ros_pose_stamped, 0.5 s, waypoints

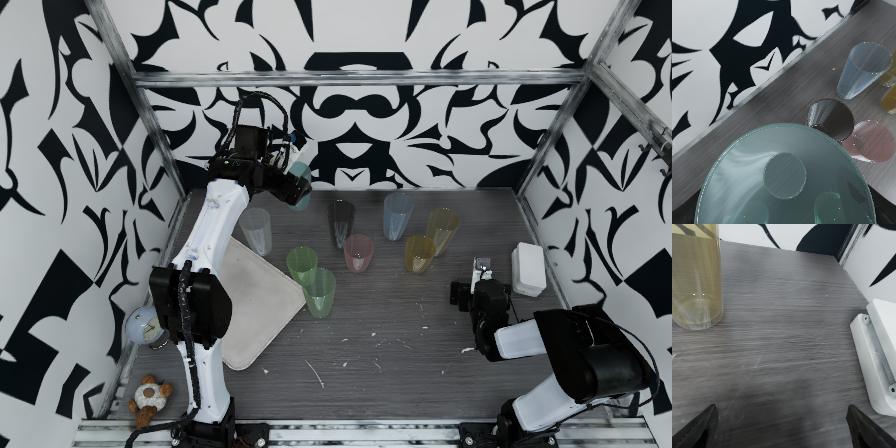R 361 -319 49, 86 -25 -45, -17 -96 22, 90. L 520 159 274, 59 -47 -66, -67 -74 -7, 77. Camera -118 66 894, 63 -1 -78, 0 -100 0
right_pose: {position: {x: 0.3607, y: -0.3187, z: 0.0493}, orientation: {x: 0.851, y: -0.016, z: 0.506, w: 0.137}}
right_gripper: {position: 0.0900}
left_pose: {position: {x: 0.5197, y: 0.1588, z: 0.2738}, orientation: {x: 0.844, y: -0.340, z: 0.398, w: 0.117}}
left_gripper: {position: 0.0772}

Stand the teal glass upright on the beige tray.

right_pose: {position: {x: 0.3607, y: -0.3187, z: 0.0494}, orientation: {x: 0.851, y: -0.016, z: 0.506, w: 0.137}}
left_pose: {position: {x: 0.4072, y: 0.2494, z: 0.2737}, orientation: {x: 0.885, y: -0.174, z: 0.427, w: 0.059}}
left_gripper: {position: 0.0563}
